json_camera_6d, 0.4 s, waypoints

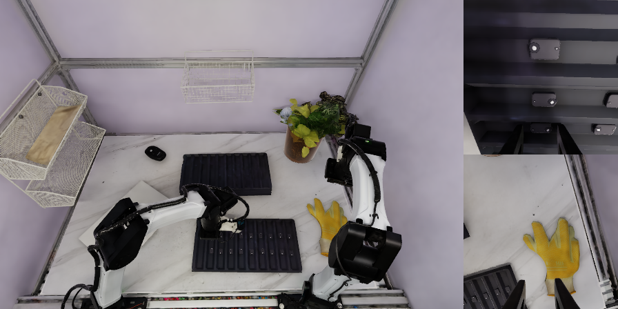R 344 84 828, 8 39 92, 96 22 -18, 27. L -71 284 901, 0 63 78, -1 78 -63, 28. Camera 905, 0 -63 -77
{"right": {"position": [0.344, 0.084, 0.828], "rotation": [0.274, -0.893, 0.356, 0.958, 0.223, -0.179], "gripper": 0.027}, "left": {"position": [-0.071, 0.284, 0.901], "rotation": [1.000, 0.007, -0.002, -0.006, 0.779, -0.627], "gripper": 0.028}}

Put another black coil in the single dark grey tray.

{"right": {"position": [0.344, 0.084, 0.827], "rotation": [0.274, -0.893, 0.357, 0.958, 0.222, -0.180], "gripper": 0.027}, "left": {"position": [-0.081, 0.250, 0.868], "rotation": [0.997, -0.038, -0.064, -0.005, 0.826, -0.564], "gripper": 0.034}}
